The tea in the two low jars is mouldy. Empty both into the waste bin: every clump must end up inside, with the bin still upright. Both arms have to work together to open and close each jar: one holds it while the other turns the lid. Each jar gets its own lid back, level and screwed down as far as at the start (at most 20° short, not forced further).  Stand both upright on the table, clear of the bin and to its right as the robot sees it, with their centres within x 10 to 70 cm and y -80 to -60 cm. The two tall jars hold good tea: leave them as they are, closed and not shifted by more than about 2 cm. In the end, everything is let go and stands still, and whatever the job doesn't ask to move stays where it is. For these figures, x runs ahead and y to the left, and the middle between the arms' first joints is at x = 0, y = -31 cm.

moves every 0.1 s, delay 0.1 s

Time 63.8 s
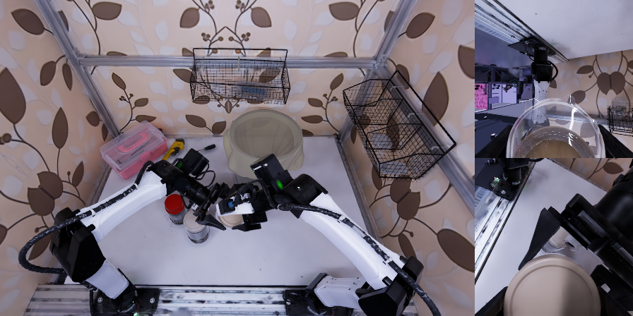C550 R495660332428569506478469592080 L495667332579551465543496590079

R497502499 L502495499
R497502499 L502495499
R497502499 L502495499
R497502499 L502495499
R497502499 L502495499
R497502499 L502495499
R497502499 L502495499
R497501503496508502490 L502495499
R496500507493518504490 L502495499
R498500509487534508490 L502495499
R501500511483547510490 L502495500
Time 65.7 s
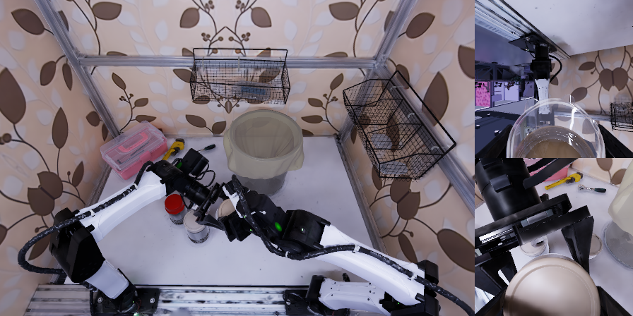C550 R496658332452564560584514552080 L495665331580548463544496590079

R507500504485541511490 L500501502
R505497502490527508490 L500501502
R506493501495513505490 L500501502
R506491499498504502490
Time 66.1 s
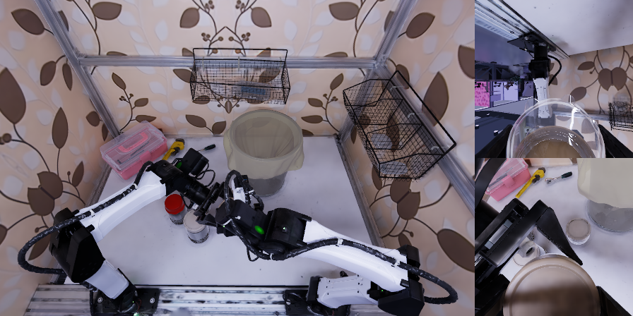C550 R496658333467568566594525522080 L496665331580548464544495590079

R506488498499500501490
R506486498 L499502501
R506487498 L499503501
R505489499 L498505501
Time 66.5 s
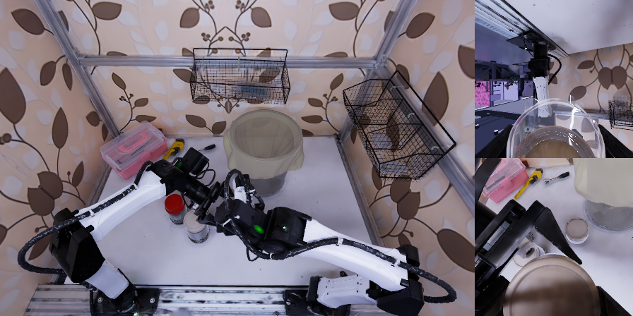C550 R497657332467568566595525521080 L496664331580547464544495590079

R504491499 L497506501
R504491499 L497506501
R504491499 L497506501
R504491499 L497506501
R504491499 L498506501
R504492500 L498506501
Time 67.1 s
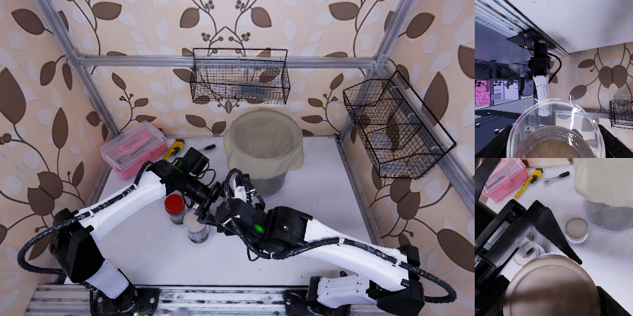C550 R497656332467568565594525522080 L496663331580547463544495590079

R503493500 L498507501
R503494501 L498508502501500503490
R503494501 L498508502502500503490
R503495501 L498509502502500503490
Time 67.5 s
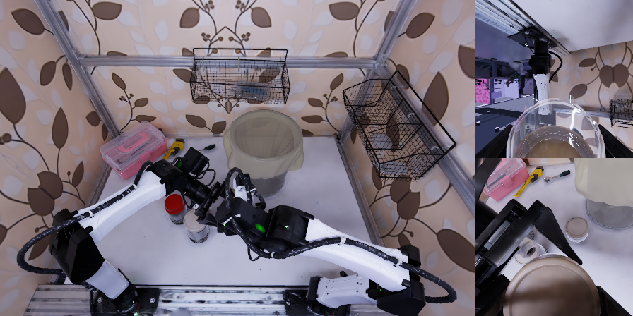C550 R497656332467569565594525522080 L496663330581546462544496590079

R502495501 L498508502502500503490
R502495501 L498508502502500503490
R502495501 L498508502502500503490
R502495501 L498508502502500503490
R502496501 L498508502502500503490
R502496501 L498508502
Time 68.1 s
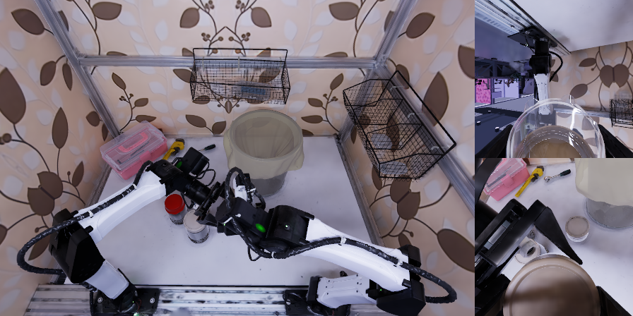C550 R497656331466569564594525522080 L496663330580546462544496590079

R502496501 L499507502
R501496500 L499507502
R501496500 L499507502
R501496501 L499507502
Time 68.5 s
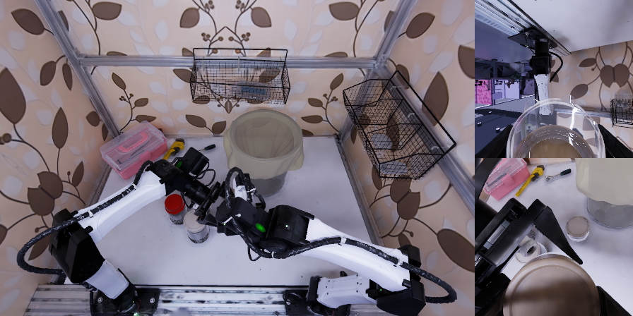C550 R497656331466569564594525522080 L496663330580546462545495589079

R502496501 L499508502
R501496501 L499508502
R501497501 L499508502
R501497501 L499508502
R501497500 L499508502
R501497501 L499508502
R501497501 L499509502
R501498501 L498509502
R500498501 L498509502
L498509502
L498510502500499503490
L498510502500499503490
L498510502499499503490
L498510502499499503490
L498510502499499503490
L498510502499499503514
L498510502499499503514
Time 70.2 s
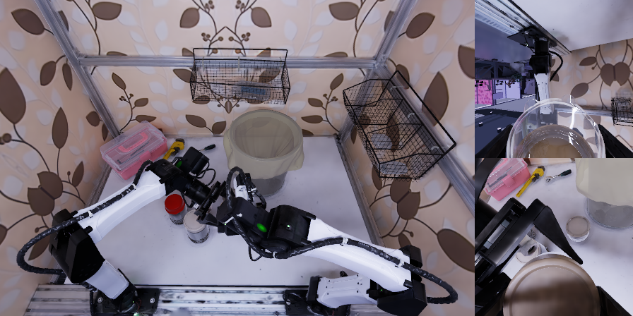C550 R497655331466569564594526523080 L496662330580546463545493589080

L498510502499499503512
R497511502 L500506498493498503500
R494523503498500493490 L501503497491498502500
R493523503498500493490 L501501497492498502500
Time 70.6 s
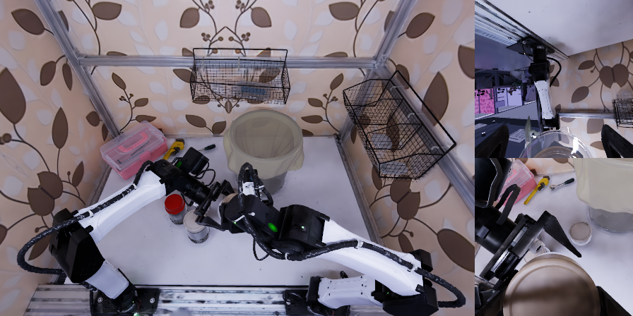C550 R498650331462566565592530523080 L496665332579550465546489588092

R496519502499500495490 L499498496492498501500
R498510501 L497497495493499501500
R499502501 L487492498494500501500
R499497501 L479487500495501500500
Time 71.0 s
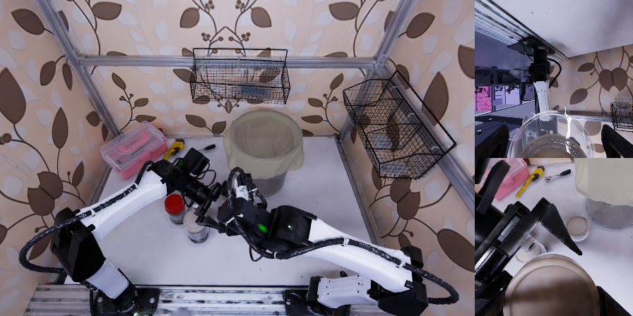C550 R498655331466569564594526522080 L495666332579550464545494589092

R505502505500500499490 L469478506497502499500
R512508508499500496490 L464470509499503498500
R530520518497501491490 L460469515502501497500
R543528523495502488490 L458473518504499497500
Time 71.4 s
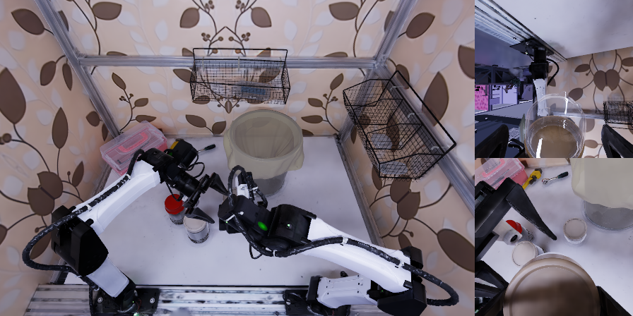C550 R501658335470570565595523519080 L484660339579551467542493591092

R555534526493503487490 L458479521507496498500
R558535525491503487490 L461483523510493498500
R559537524490504489490 L472487516509495498500
R557538524489504491490 L481490509507497499500
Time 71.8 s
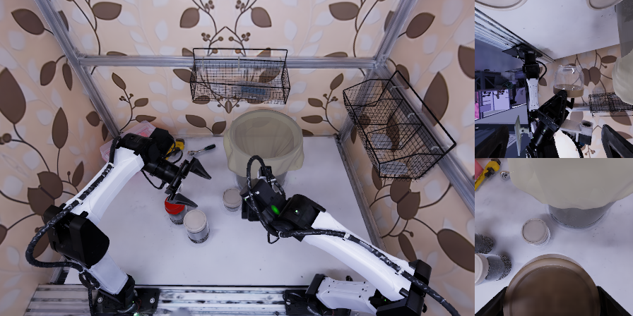C550 R522669347490578562600509504080 L471656349583552479533485593092

R556538523490504494490 L491490500505499499500
R555537524490503496490 L497490497504501499500
R554536525491502498490 L499490495503501499500
R552536527492501499490 L499490495503501500500
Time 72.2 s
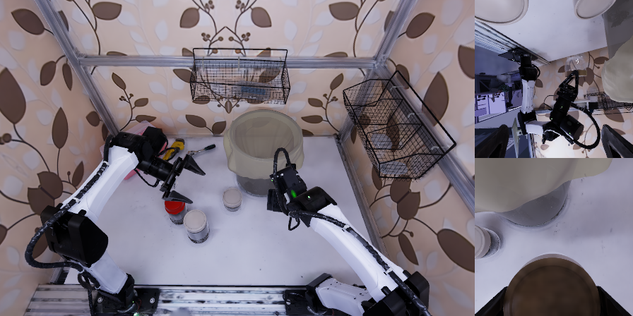C550 R546682355506584554599501487080 L470656350583552481532483593092

R550539527493499500490 L499490495
R548539527494498501490 L499490495
R542534524496496502490 L499491496
R537528523498495503490 L499492496
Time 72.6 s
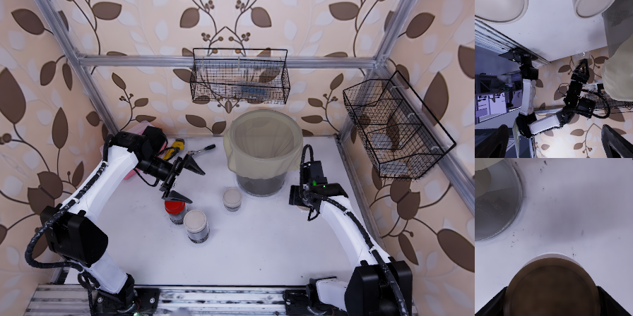C550 R567695363514588545597496477080 L469655350583552481532483593092

R526523518500494503490 L499494497
R519521515501494503490 L500497498
R507520509501494504490
R501520506501494504490
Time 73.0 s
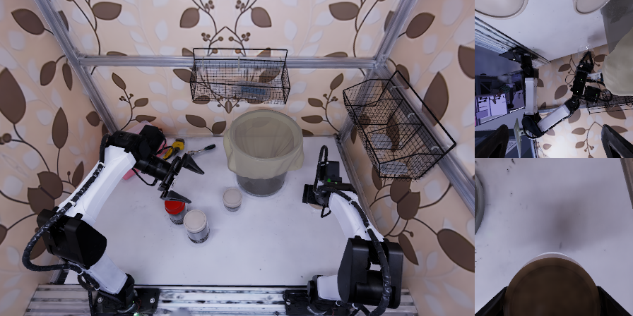C550 R578702367515588545597495476080 L469654349583552482533481593092

R495518503500494504490
R493517502500495504490
R492513501500495504490
R492510500499496505490
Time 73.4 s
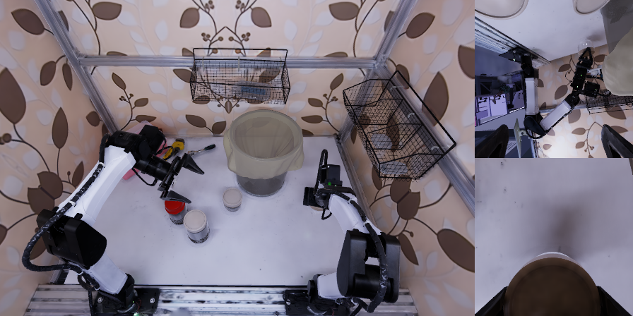C550 R579707367515588545597495478080 L469654349583552482533481593092

R492507500499496505490
R492505500499497505490
R492504499499497504514
R492505498498497504514
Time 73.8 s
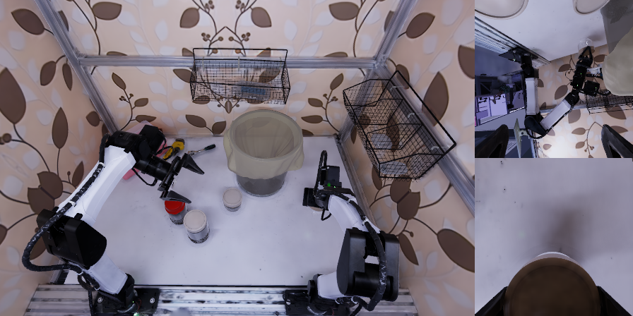C550 R579707368514588546598496478081 L469654349583552482533481593092

R492505498498497505512
R492506496497497504500
R494506495497498503500
R496505495497498502500
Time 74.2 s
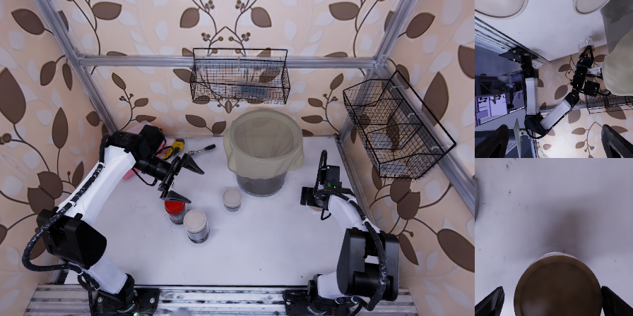C550 R578707369511587547598498480092 L469654349583552482533481593092

R497505495497499502500
R498504495497499501500
R499504495
R500502497
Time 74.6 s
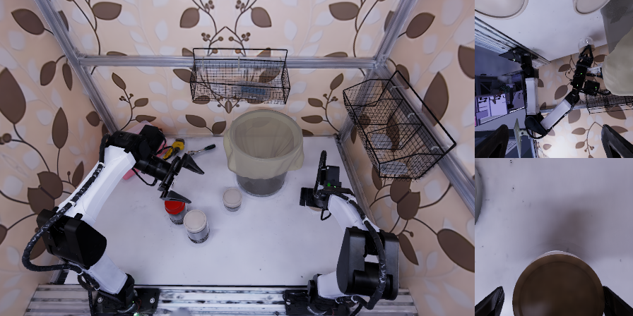C550 R577708368509588546598499481092 L469654349583552482533481593092

R501501498
R501500499
hold
hold
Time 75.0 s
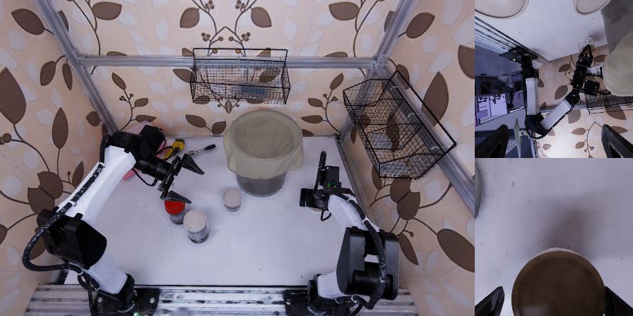C550 R577708367509589545598499482092 L469654349583552481533481593092

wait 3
R502498499
R503497497
R503491492499500500500
R503485487
R494472483499496499500
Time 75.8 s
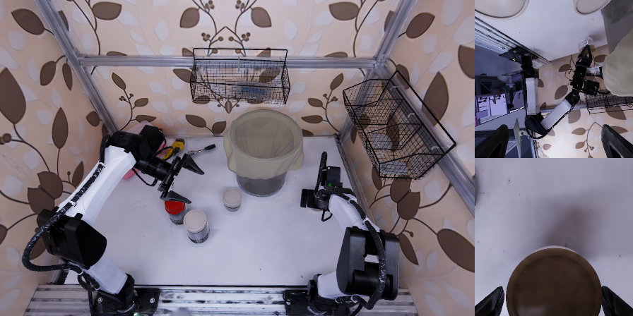C550 R578709365509590542598499481092 L469654349583552481533481593092

R485461482501492497500
R465456481502482495500
R447457479503474492500
R432466476501467492500
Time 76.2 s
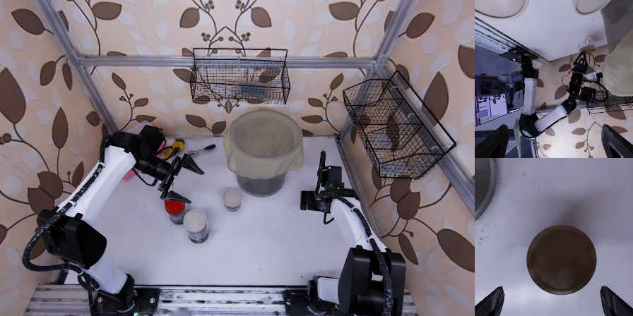C550 R569698360506589545600496495092 L469654349583552481533481593092

R428474473500466492500
R428482477498467493500
R427486481497469494500
R427488492496474494500
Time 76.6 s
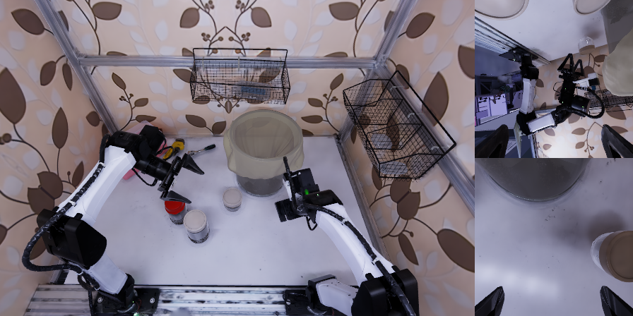C550 R543693352493590542593491535092 L469654349583552481533481593092

R425491500495478494500
R425494512495489496500
R425494519495498498500
R430493529497511503500
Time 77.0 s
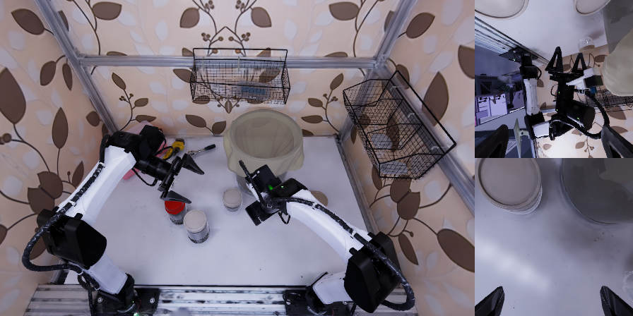C550 R517693354489594533582490556092 L469654349583552481533481593092

R435493534498520507500
R454494529499522509500
R467494523499521508500
R484494511500515505500
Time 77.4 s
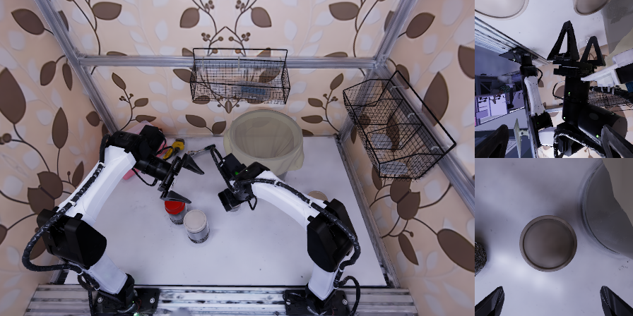C550 R500694365488594532590497543092 L469654349583552481533481593092

R490493505500509503500
R495494500501505501500
R496495500501503501500
R496495500
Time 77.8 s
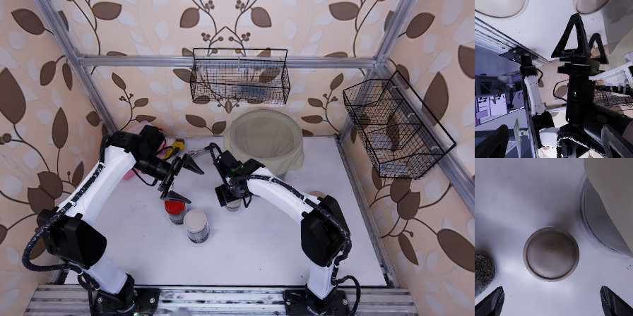C550 R498693366488594532593499537092 L469654349583552481533481593092

R495495500
R496495501
R497496501
hold
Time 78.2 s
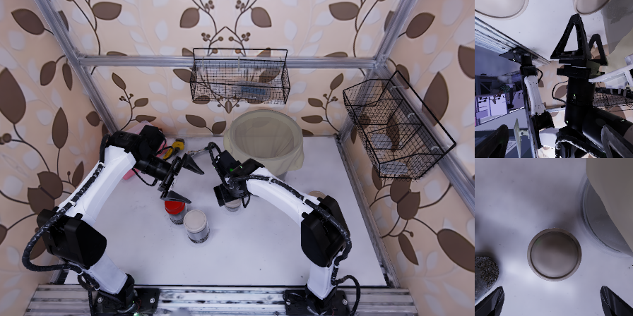C550 R497692366488594533593500536092 L469654349583552481533481593092

hold
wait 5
R499504502
R498507504501499501500
R498516508
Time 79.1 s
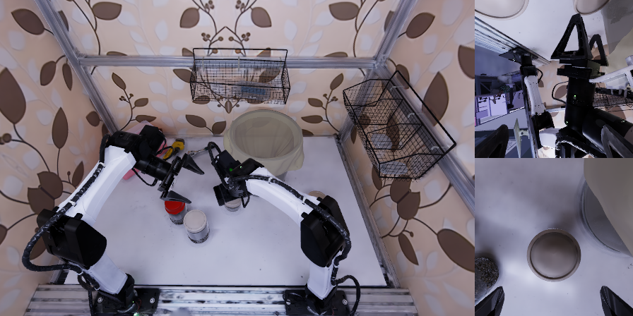C550 R497692366489594533593499536092 L469654349583552481533481593092

R498524510
R499531510
R500533510
R499526510500499500500
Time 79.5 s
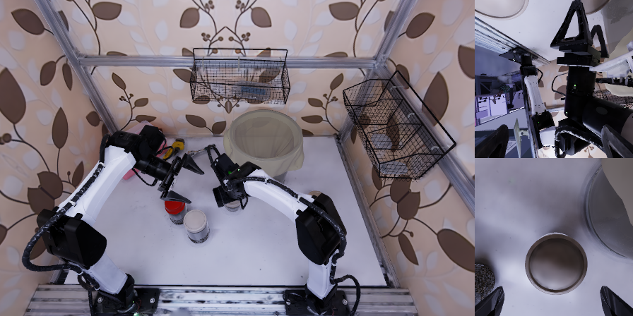C550 R496699367489594533593499536092 L469654349583552481533481593092

R500520510
R501514508
R503512506
R504510504
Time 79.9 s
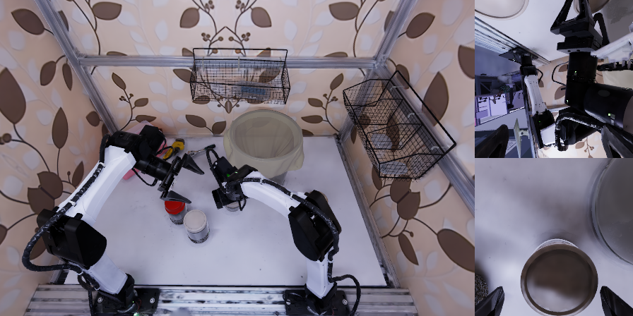C550 R495703369488594533593499536092 L469654349583552481533481593092

R505509503
R505508503
R505509502
R505508502
R505508502
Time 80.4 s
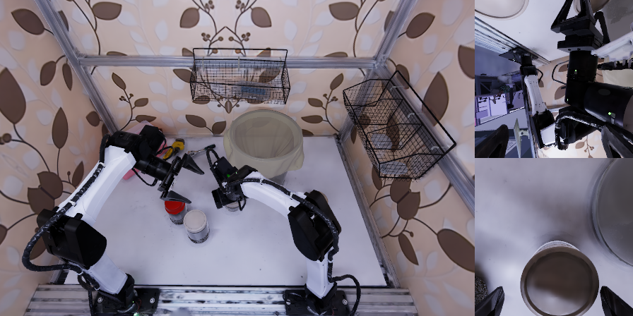C550 R495704370488593534593499536092 L469654349583552481533481593092

R504507502
R502504501
hold
hold
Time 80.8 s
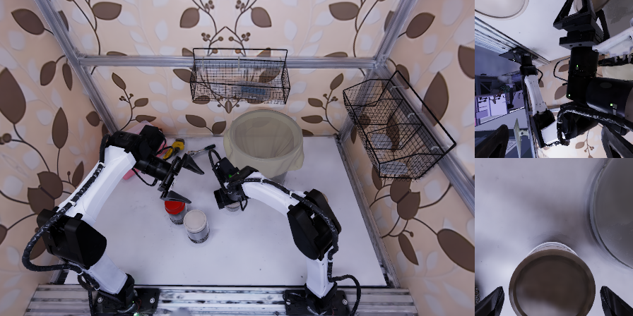C550 R496706370489594533593498536092 L469654349583552481533481593092

hold
hold
hold
hold
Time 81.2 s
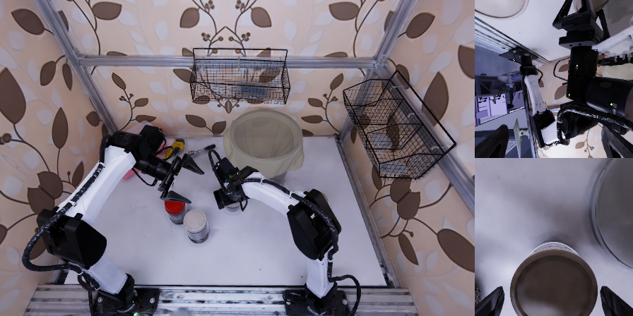C550 R496706370488594533593499537092 L469654349583552481533481593092

R500500501
R500502502
R499504503
R499507505
R500507505
R500506504
R500503502
R500502501
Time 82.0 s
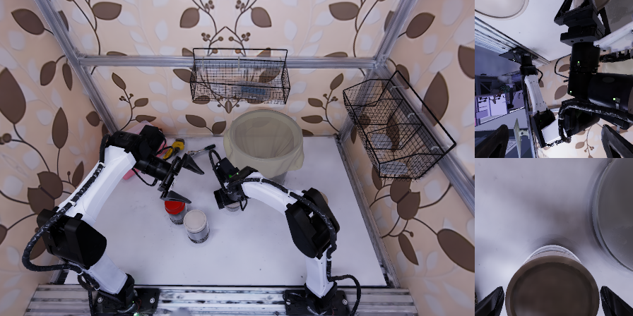C550 R496707371488594533593499537092 L469654349583552481533481593092

R500502501500500500475
R500502501500500499475
R500501501500501499486
R500501500500501499491
